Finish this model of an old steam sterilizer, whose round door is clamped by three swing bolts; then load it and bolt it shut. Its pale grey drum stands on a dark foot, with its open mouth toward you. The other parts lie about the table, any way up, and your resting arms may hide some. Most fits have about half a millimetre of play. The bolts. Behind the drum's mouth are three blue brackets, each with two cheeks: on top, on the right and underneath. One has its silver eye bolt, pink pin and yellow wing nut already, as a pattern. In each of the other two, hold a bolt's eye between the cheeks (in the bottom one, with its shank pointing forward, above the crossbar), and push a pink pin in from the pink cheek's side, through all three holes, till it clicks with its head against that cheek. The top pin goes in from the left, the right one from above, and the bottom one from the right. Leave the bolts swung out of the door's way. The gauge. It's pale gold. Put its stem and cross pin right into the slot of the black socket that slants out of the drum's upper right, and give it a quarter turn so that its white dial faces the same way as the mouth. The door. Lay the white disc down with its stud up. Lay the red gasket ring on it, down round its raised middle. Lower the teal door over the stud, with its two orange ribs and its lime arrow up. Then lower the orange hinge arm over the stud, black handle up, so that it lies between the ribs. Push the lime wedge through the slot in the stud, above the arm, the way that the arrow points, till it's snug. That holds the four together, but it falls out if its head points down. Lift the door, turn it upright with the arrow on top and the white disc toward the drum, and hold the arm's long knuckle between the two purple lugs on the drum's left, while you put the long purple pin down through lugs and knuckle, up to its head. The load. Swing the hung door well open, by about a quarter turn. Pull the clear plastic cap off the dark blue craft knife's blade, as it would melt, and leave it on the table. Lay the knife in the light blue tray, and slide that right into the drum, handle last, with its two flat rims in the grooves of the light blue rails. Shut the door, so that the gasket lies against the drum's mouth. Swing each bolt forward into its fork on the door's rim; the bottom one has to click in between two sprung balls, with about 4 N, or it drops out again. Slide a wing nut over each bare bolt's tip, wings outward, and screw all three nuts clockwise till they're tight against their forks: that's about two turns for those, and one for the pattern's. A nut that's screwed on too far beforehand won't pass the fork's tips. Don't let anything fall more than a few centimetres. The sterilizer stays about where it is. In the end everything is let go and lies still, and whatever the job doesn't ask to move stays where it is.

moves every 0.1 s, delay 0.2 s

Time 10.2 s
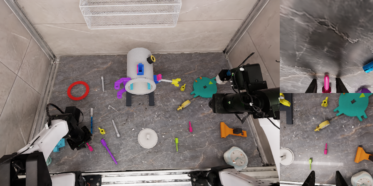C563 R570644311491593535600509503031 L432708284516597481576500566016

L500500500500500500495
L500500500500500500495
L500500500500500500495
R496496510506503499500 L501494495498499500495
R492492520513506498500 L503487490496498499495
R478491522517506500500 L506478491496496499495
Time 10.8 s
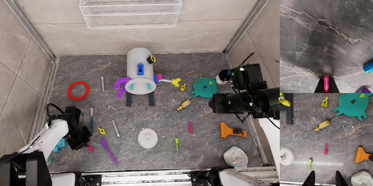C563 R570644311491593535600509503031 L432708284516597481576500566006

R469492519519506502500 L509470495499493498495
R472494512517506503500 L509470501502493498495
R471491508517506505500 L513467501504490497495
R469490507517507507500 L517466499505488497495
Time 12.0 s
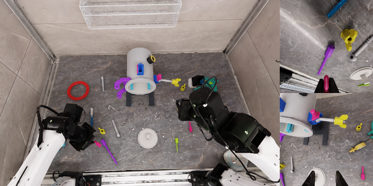C563 R535640311473570566596527510031 L447686285529596497557485581006

R475485488510505520500 L532465522505484486495
R476486487509505519500 L532463524505485486495
R480486488507504519500 L530464522504487486495
R483485489506505518500 L528467519503488487495
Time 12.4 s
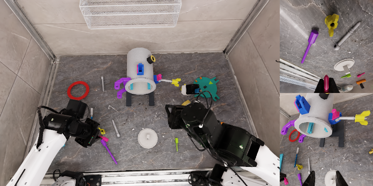C563 R524637305462559571590541514031 L456678289539592503543479588006

R486487489505504518500 L527469516502489487495
R486487487505503517500 L528469515502490487495
R485487488504503518500 L527467514502491487495
R484487488504502518500 L527466514501492487495
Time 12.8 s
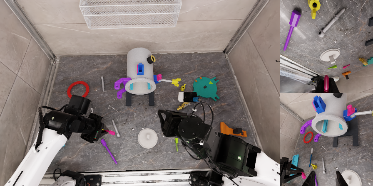C563 R517634299452550572582554516031 L463671293547588508532475591006

R483487489503502519500 L527466513501492487495
R484487488503501519500 L527466512501493486495
R477495489502501519500 L528464509501493486495
R470503490501500518500 L530461508500494486495
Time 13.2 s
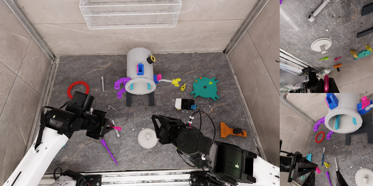C563 R510632294444542571573566519031 L471664295555583510523474594006

R474506494500501515500 L526465508501495487494
R475511498500501512500 L520471508501496489495
R480512500500502510500 L513478507502497492495
R482513500500502508500 L511480506502498493495
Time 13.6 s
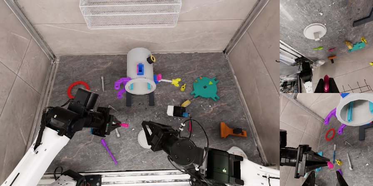C563 R501634290436534569563575521031 L478656296562578511516474595006

R487511500500502506500 L510481506504499494495
R491509500500502506500 L508482506504499494494
R494508500500502505500 L506484506505499495495
R494510500500502504500 L505484507505499495495
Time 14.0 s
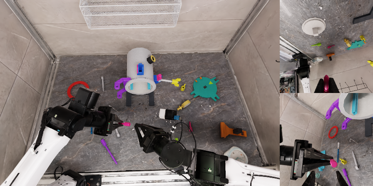C563 R496639289434532568559578520031 L480655296564576510513476596006

R495510500 L505484507505500495495
R496510500 L505484507505500495494
R498510500 L504487506505500496494
R498511500500502501500 L502491504504500497494
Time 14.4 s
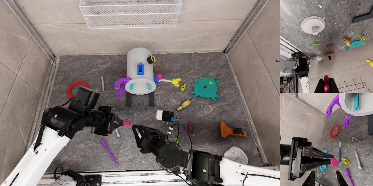C563 R493641288433531568557580519031 L480654296565575511512476596006

R499511499 L501496502
R500508500 L500497500
R501506500 L499498500
R502505501 L499498499
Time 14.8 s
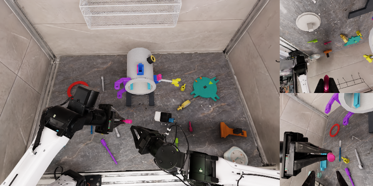C563 R492643288433531567556580519031 L481651297567573513512472595006

R503505501
R503506501
R503506501
R502504501
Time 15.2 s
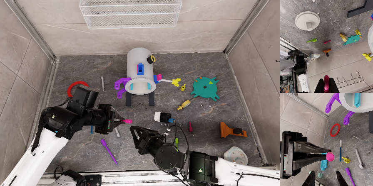C563 R492643288433531567556581519031 L481651297567573514512471595006

hold
hold
hold
hold
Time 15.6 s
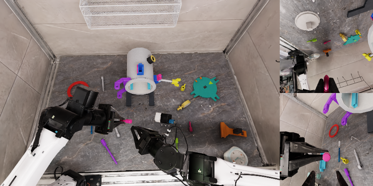C563 R492644288434531569556581518031 L481651297567573514512471595006

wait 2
R495502507501499499500
R491502513
R488502515501498500500
R488500514502497500500
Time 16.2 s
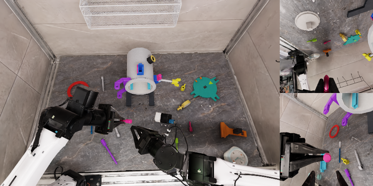C563 R492645289434530569556581518031 L481651297567573514512471595006

R488495511502497501500
R489494509502497501500
R490493508502497501500
R491492508502497501500
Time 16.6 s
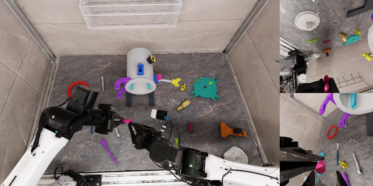C563 R489648293436532570558580517031 L481651297567573514512471595006

R491492508
R491493508501498500500
R493493507
R494492505
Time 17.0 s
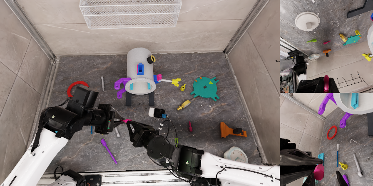C563 R488650295435532569558580518031 L481651297567573514511471595006

R496491504
R496491503
R496491503
R496491503
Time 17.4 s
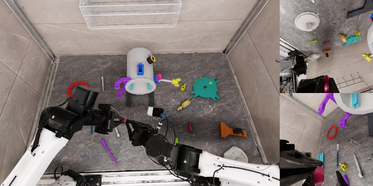C563 R487650296435532569558580518031 L481651297567573514511471595006

R497492502
R498495500
hold
hold
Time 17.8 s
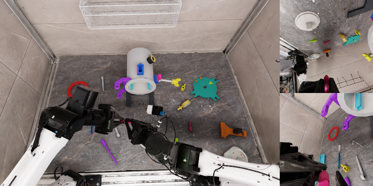C563 R486648297434531569557580519031 L481651297567573514511471595006

hold
R501500500500500500476
R501500500500501500476
R501499500500501500489
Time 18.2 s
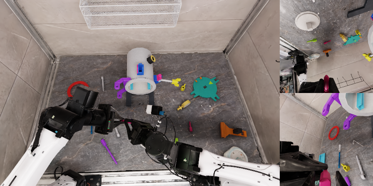C563 R486648296434531568558579520024 L481651297567573514511471595006

R501499500500501500494
R501499500500501500494
R501499501500501500494
hold
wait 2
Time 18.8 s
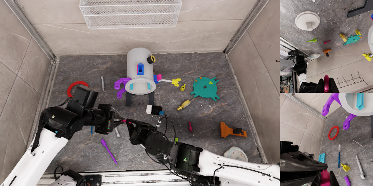C563 R486648296434531568558579520013 L481651297567573514511471595006

hold
L499501500500500501522
L499501500500500500522
L499501500500500500516
hold
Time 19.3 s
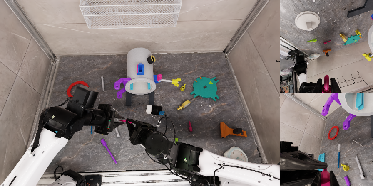C563 R486648296434532569558579519013 L481651297567573514511471595018

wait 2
L500501497499501501500
L500502494498501501500
L495499493497501501500
L490496492497501501500
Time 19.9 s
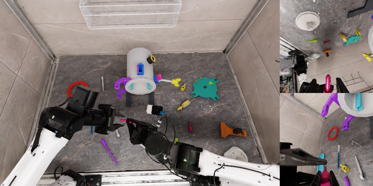C563 R486648297435532569558579519013 L481651297567573513511472595026

R496497498500498503490 L485487500503501501500
R493493496500496505490 L481477509509501501500
R489492498498494511490 L481481519517503503500
R485492501496491516490 L482490526521505506500
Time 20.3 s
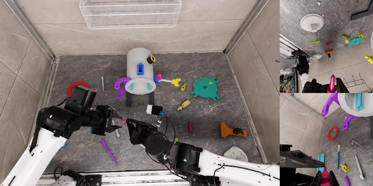C563 R486648297435531569558579519013 L478650296566574512512474596026

R490503510493490520490 L485509528523508510500
R496518518491490521490 L487519533525509513500
R505532520489489521490 L487528535525509516500
R508532517488488522490 L486530536526508517500
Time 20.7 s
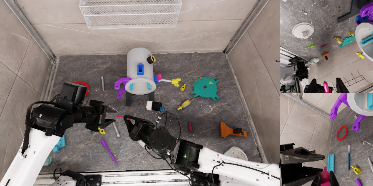C563 R484645300428523565545587518013 L473648302563574522518459589026

R504517507492488519490 L489520531521506513500
R507510502494487520490 L488518531521506513500
R513509501495487521490 L486518533522506514500
R512510498496488516490 L488516528518505512500
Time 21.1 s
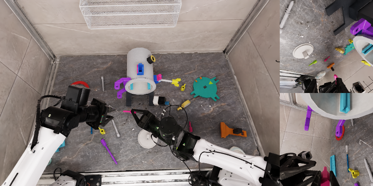C563 R490656309423520561531595508013 L470657308555578530532447579026

R517516500495490513490 L487517527518505513500
R519513498495490513490 L487516528519506514500
R518514496496490511490 L487517526517505514500
R521520502495492509490 L484519527518505516500
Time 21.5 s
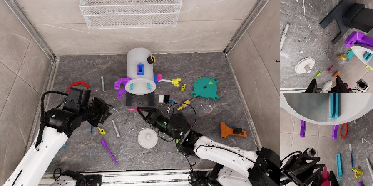C563 R496660313418512556517599503013 L467663313549578538542440568026

R519521505496493508490 L482520530520506518500
R513515500497493506490 L485516526517504515500
R510512501498494505490 L483517525517505516500
R507507501500493505490 L482516527519505518500
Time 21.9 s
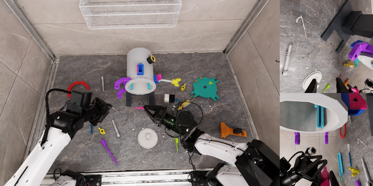C563 R503667318417510554510599496013 L463669317541579546555439557026

R508511504500493505490 L478521527520506522500
R511514507500494504490 L475521527521506524500
R510511505500494504490 L474518528521506525500
R509507503501493504490 L473516529522506526500
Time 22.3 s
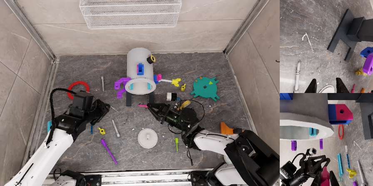C563 R507672322416509553507600493013 L459677320532579553568442545026

R509505502502494504490 L475511538521506527500
R508504502502494504490 L477508547521506527500
R506503500503494503490 L481504556519504525500
R504501498503494503490 L485501559517503523500
